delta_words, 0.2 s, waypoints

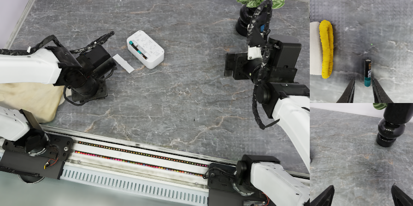R 250 565 394, -5 58 81, 100 0 7, 91. L -197 690 331, 0 98 22, 98 -4 17, 26. Camera 710, 0 92 40, 100 1 0

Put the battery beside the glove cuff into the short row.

R right 0 tipaway 0 close 1 L right 7 down 11 tipnear 3 tipleft 2 open 1
